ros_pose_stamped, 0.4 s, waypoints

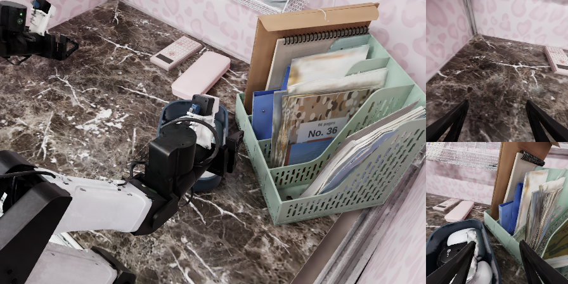R 355 -269 160, 97 16 -19, 19 -98 11, 69. L 389 354 76, 86 17 -48, 23 -97 7, 89. Camera -39 -567 691, 51 41 -75, 64 -77 1
right_pose: {position: {x: 0.3551, y: -0.2695, z: 0.1598}, orientation: {x: -0.763, y: -0.107, z: -0.638, w: 0.018}}
right_gripper: {position: 0.0686}
left_pose: {position: {x: 0.3892, y: 0.3541, z: 0.0758}, orientation: {x: -0.853, y: -0.118, z: -0.508, w: 0.032}}
left_gripper: {position: 0.0892}

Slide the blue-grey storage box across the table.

right_pose: {position: {x: 0.3316, y: -0.1564, z: 0.1317}, orientation: {x: -0.888, y: -0.237, z: -0.389, w: 0.062}}
right_gripper: {position: 0.0682}
